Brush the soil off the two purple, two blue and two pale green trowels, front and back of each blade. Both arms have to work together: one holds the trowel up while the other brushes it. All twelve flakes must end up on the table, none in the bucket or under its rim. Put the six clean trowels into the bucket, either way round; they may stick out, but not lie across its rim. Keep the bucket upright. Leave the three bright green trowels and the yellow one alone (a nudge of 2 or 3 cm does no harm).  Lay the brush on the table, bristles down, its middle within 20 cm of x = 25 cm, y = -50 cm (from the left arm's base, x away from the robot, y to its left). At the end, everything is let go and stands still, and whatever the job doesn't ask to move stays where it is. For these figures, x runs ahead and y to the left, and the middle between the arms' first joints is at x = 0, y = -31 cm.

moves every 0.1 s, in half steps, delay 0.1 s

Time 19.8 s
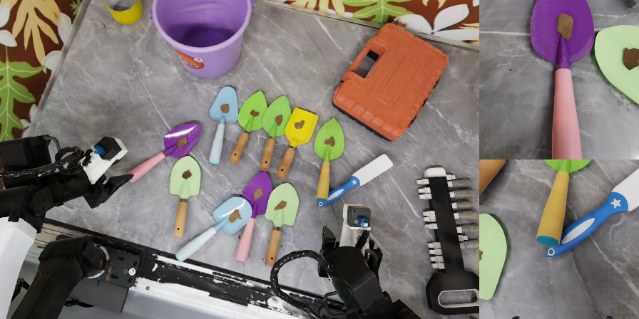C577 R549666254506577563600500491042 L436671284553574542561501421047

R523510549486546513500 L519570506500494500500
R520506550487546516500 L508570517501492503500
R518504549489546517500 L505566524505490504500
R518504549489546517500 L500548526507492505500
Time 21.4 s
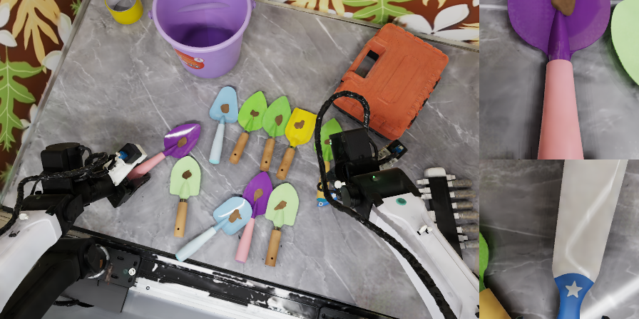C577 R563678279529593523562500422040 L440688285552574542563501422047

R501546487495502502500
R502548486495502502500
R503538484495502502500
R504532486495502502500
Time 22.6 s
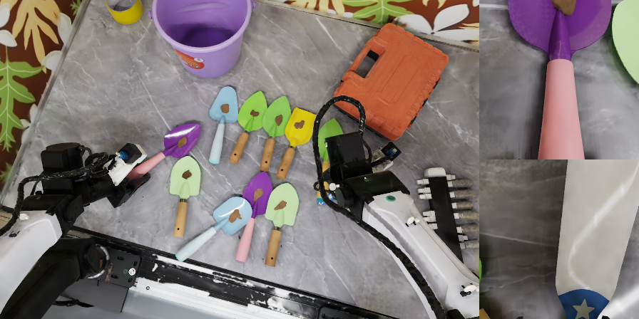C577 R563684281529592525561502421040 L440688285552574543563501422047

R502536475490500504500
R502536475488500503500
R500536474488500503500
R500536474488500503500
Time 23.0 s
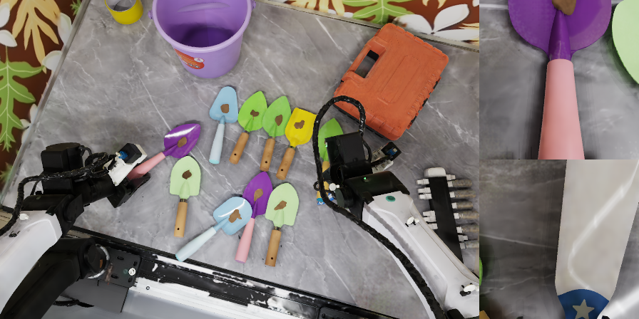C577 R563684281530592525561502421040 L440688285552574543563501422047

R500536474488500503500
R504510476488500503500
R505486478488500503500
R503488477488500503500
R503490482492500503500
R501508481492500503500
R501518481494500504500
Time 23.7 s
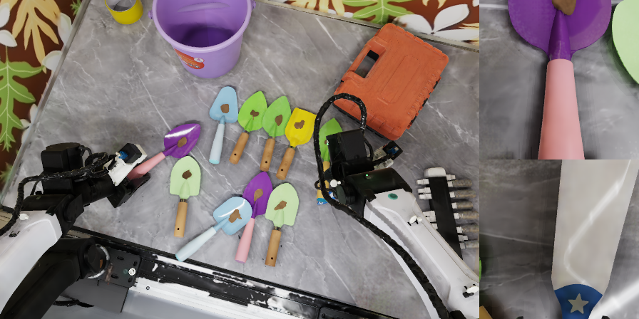C577 R563683280530593523561500421040 L440688285552574543563501422047

R503518482494500504500
R503524482495500502500
R503528482495500502500
R503534482495500502500
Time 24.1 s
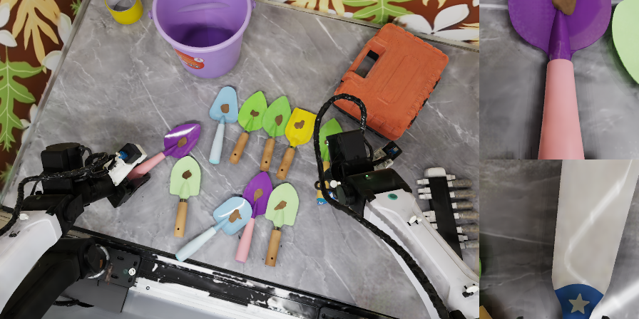C577 R563683280529593523561500421040 L440688285552574543563501422047

R503532482493500501500
R503532482493500501500
R503532482493500501500
R503528482493500501500
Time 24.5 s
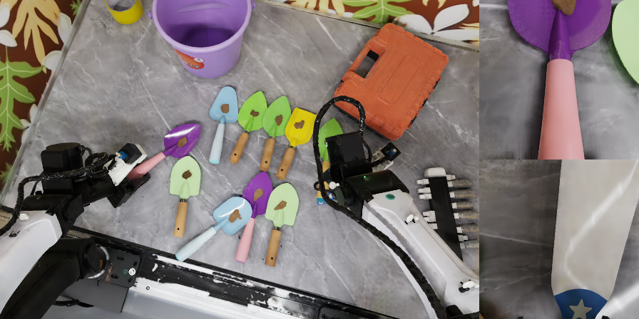C577 R563685280529593523561501421040 L440688285552574543563501422047

R503526482493500501500
R503522482492500503500
R504522480492500503500
R504522480493500501500
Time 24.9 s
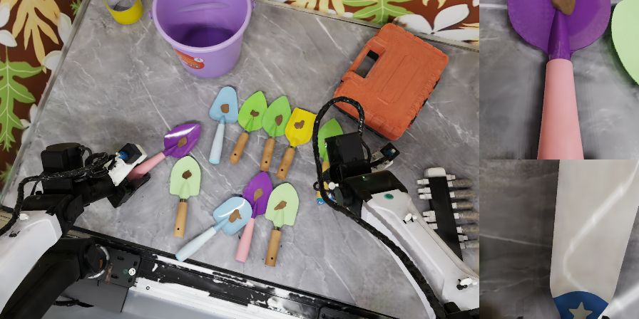C577 R563686280529593524561501421040 L440688285552574542563501422047

R504522480493500501500
R503518482493500501500
R502510490
R500504496
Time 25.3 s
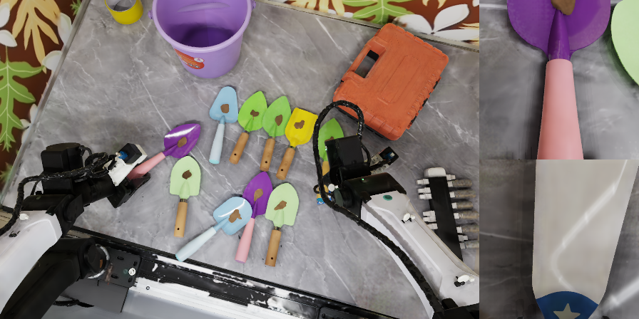C577 R564688278529593521561499420040 L440688285552574542563501422047

hold
hold
hold
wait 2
R500500500500498500460 L500500500500500500460
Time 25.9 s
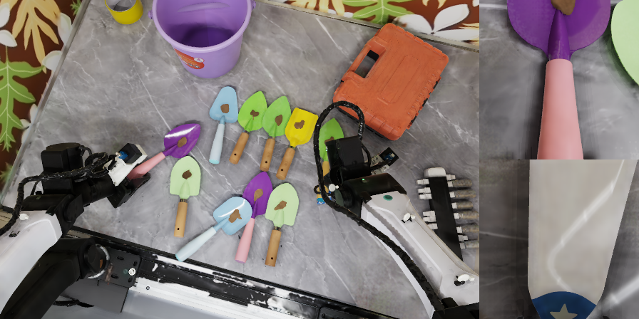C577 R564689278528594521560499420040 L440688285552574542563501422047

R500500500500498500460 L500500500500500500460
R500500500500498500482 L500500500500500500473
R500498500500500500482 L499500502500500500476
R500498500500500500482 L499500502500500500476
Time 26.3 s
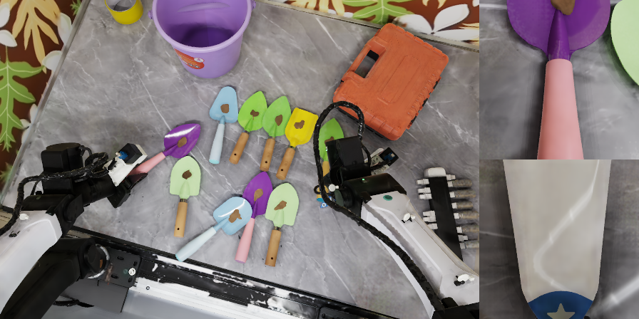C577 R564689278528594521561499421019 L440688285552574542563501422024

L499498502500500500476
R504500495500484500490 L493490495
R507500490500470500490 L486480492
R511498485500460500490 L489450491
R510498482496456498490 L494422500502500501490
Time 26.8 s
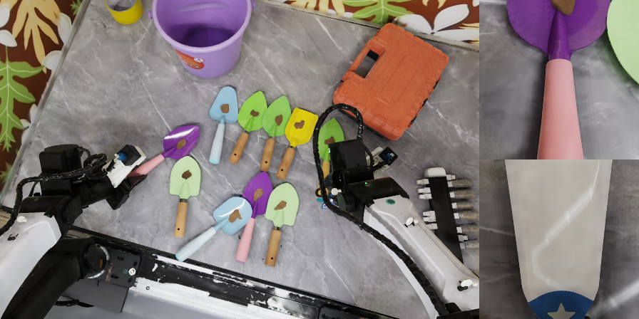C577 R564689277526594524566501425019 L439687283552575541563499422024

R506498485496460498490 L500416504
R504498486498460499490 L504414500500488500490
R502498486497458501490 L507420488493476501490
R501498487497464501490 L505436489493476501490
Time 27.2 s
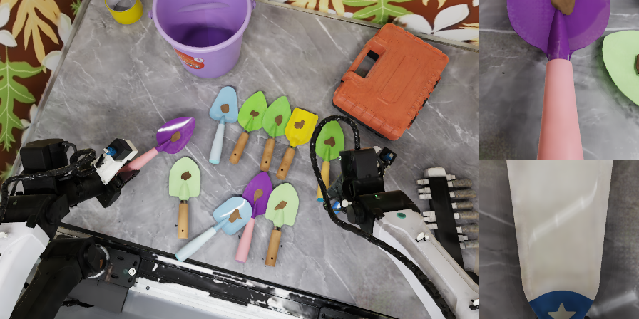C577 R566689276522594528579499439019 L440675284551574544564502423025

R500498489497468501490 L499444493492462503490
R498500488499470502490 L495456496489450506490
R496500490498478504490 L498458495490442509490
R495500491498484504490 L494450504494434508490
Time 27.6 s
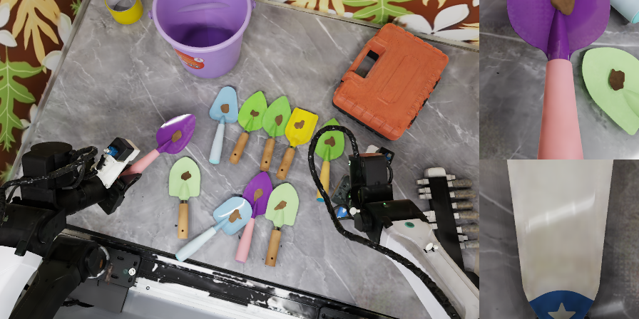C577 R566689275518594530587499450019 L443668280545577545572499430025

R494500493497490503529 L485450511497426507490
R494500493498494504529 L481450514499422508490
R490500487510496496523 L480452516501420509490
R490498483524498490500 L480452517503420508490
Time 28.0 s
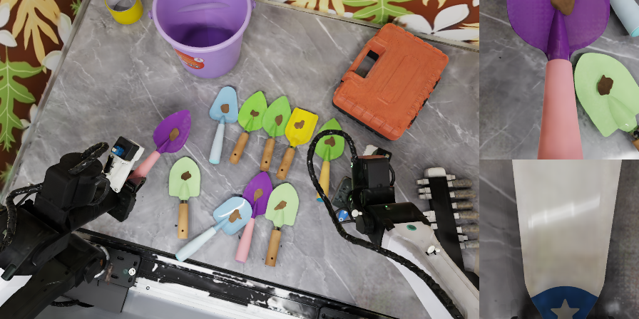C577 R566689273516594530589499455046 L447662277531582548585499448025

R494494489524500490500 L475460522508434506490
R493494491524502489500 L473458523511438505490
R498496495527504488500 L476458520511444505490
R495496491530506486500 L486454518511450505490
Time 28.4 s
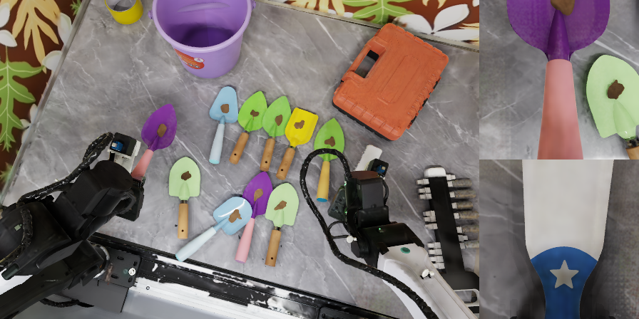C577 R565689271520589541590500457046 L447659276514585551596501471025

R497496492522506490500 L488462519514460504490
R499498493521506491500 L481470520514470502490
R499498491521506491500 L478474521514478502490
R497498488524504490500 L483472521516484503490
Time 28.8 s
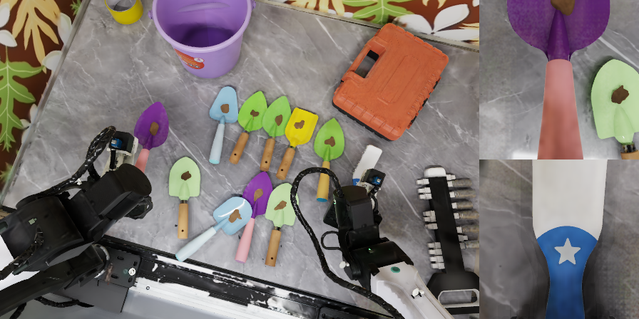C577 R564689269525582551590500457046 L447658275505586550599503484025

R497498488519504491500 L487470521516488503490
R499500491516506494500 L488470523517490501490
R502500494510506496500 L491474520514492502490
R502500494505504498500 L494484515510496502490
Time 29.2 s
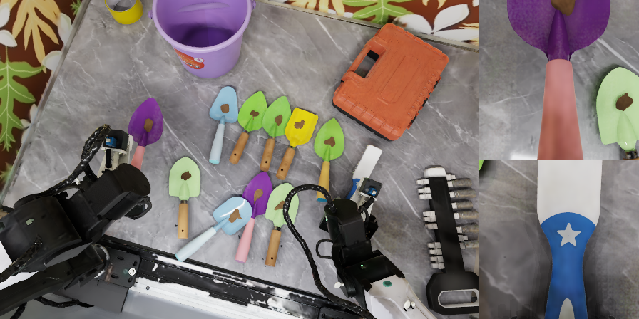C577 R563689268528575559590500457046 L446656277503585553599504488025

R502500494 L496490509506498500490
R502500494 L498496506
R502500494
R502500494
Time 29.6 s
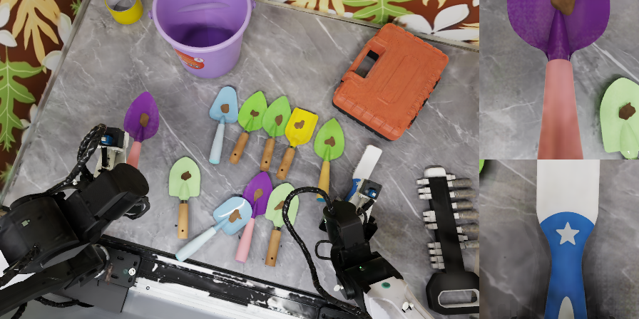C577 R563689268529574560590500457046 L445654278501583556599505490025

R502500496
hold
hold
hold
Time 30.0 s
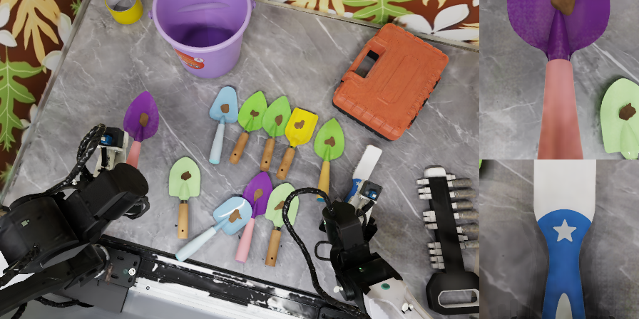C577 R563689268529574560590500456046 L445654278501583556599505490025

hold
hold
hold
hold
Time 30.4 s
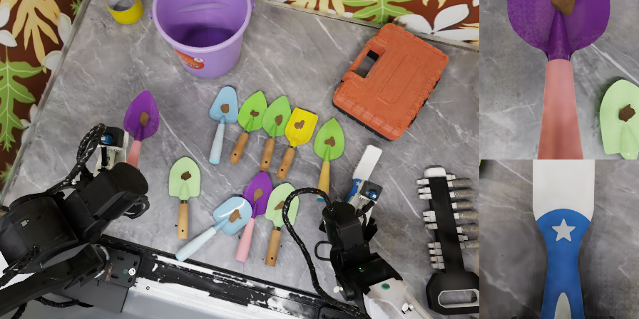C577 R563689268530574560590500456046 L445654278502582557599505490025

R503498503500500500491
R505498509500500500491
R505498509500500500460
R501498509500500500462
R501498509500500500479
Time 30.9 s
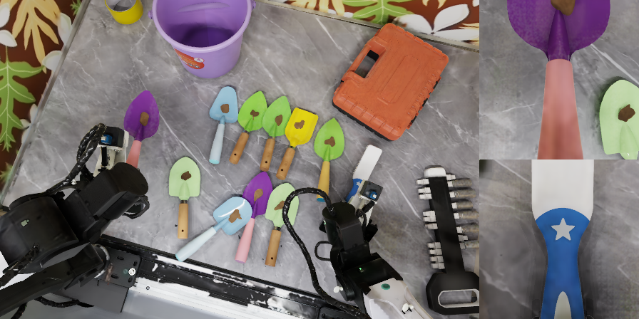C577 R563689267530574560590500456022 L445654278502582557599505490025

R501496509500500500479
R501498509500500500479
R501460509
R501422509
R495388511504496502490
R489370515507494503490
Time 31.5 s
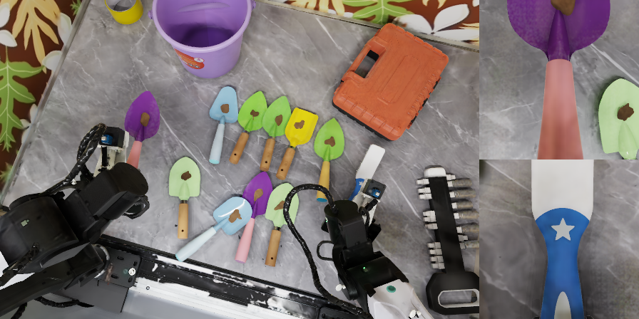C577 R564683268531575559589499455022 L445654278502583556599504490025

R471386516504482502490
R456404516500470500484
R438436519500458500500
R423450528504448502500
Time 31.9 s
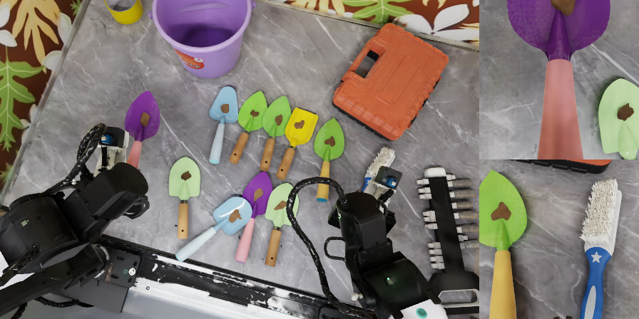C577 R561665272526573564592501461000 L445654278502583556599504490025

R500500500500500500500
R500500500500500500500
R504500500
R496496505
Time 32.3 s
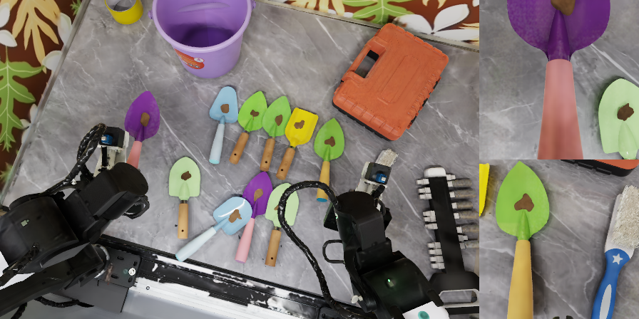C577 R557664271521575563595499469000 L445654278502583556599504490025

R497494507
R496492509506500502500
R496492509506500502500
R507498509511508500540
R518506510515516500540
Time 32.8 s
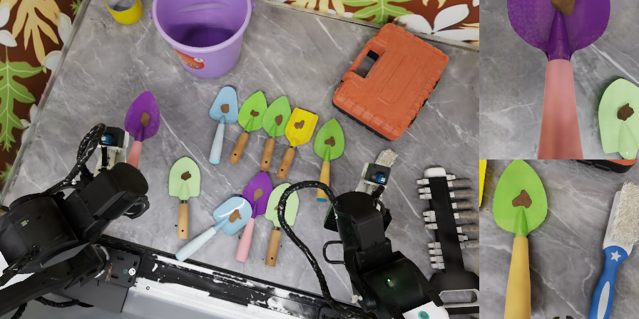C577 R557664271522575563595498469007 L445654278502583556599504490025

R536520507520528498539
R550530506524538495516
R557532509528542495508
R560530512531546494500
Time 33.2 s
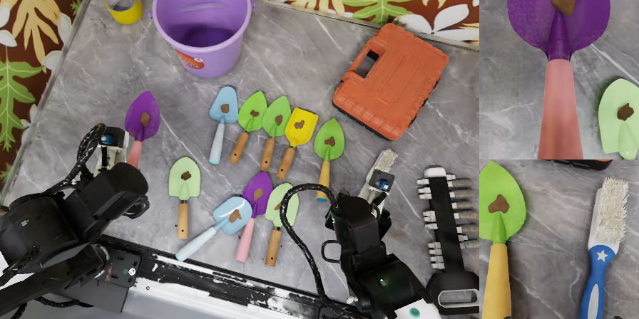C577 R562669270531570564591497459053 L445654278502583556599504490025

R552536516532540496500
R538538518529532497500
R523526516526522500500
R513516521523514501500
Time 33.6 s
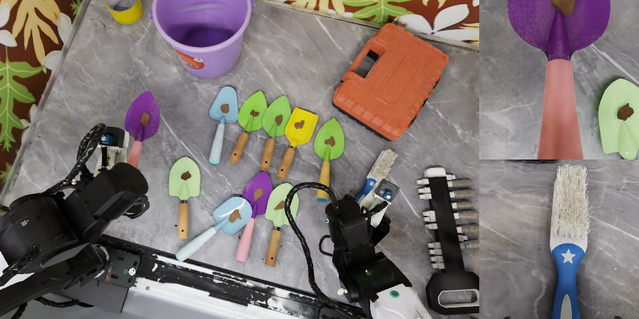C577 R570679269545564562583496444054 L445654278502583556599504490025

R506512522521510502500
R504510517514506502500
R504514510512506503500
R502510510512504503500
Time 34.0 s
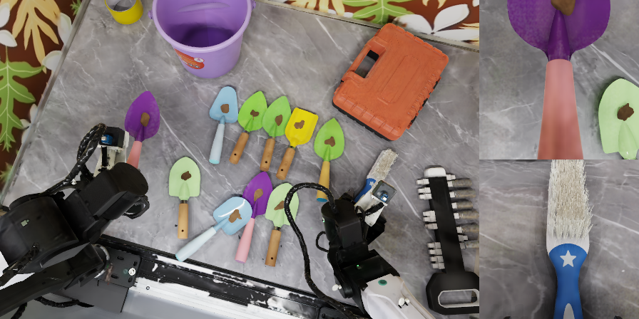C577 R570683271547561564581499442054 L445654278502583556599504490025

R504514506508504501500
R505508504508504501500
R504506506508504501500
R505508504506504500500
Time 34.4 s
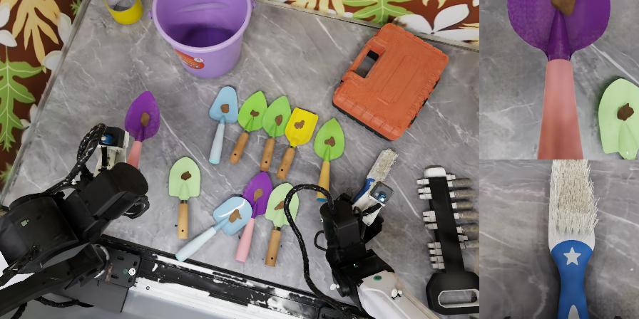C577 R570686272547560565581501441054 L445654278502583556599504490025

R506510502504504500500
R504510500
R504508502506504502500
R504506500504504502500
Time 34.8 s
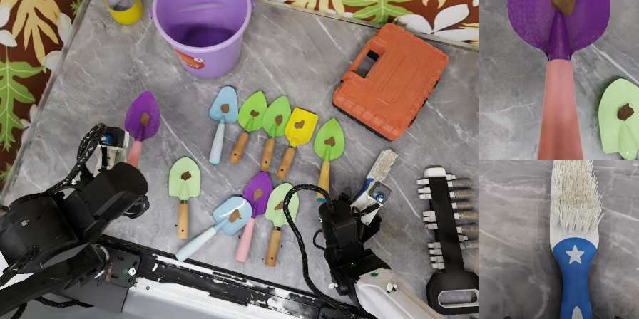C577 R570687272547560565581501441054 L445654278502583556599504490025

R504502500
R504500500
R504500500
R504500500
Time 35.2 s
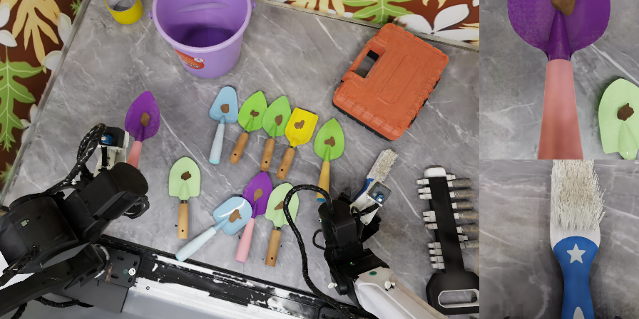C577 R570688272547560565581502441054 L445654278502583556599504490025

R504500500
R505500498
R503500497
hold
hold
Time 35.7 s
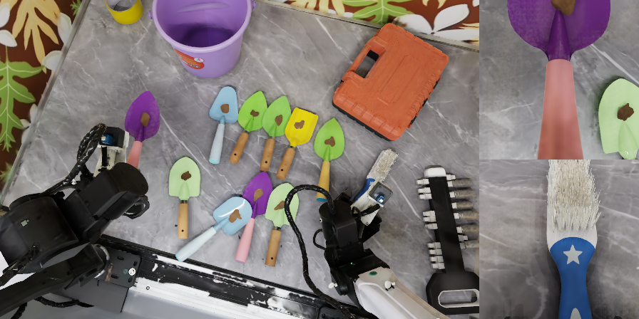C577 R571688272547559565580502440054 L445654278502583556599504490025

hold
hold
R501502498500500500486
R502504496500500500486
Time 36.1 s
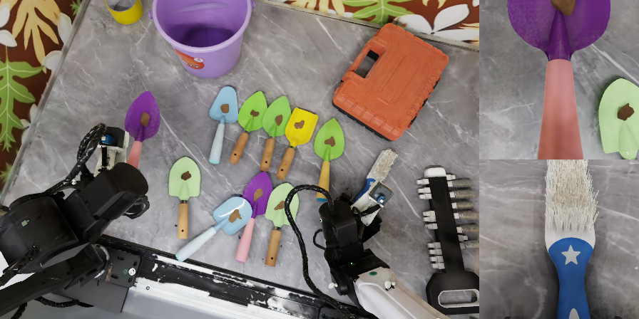C577 R571688272548559565580502440051 L445654278502583556599505490025

R502504496500500500460
R501502498500500500460
R501502498500500500476
R501502498500500500479
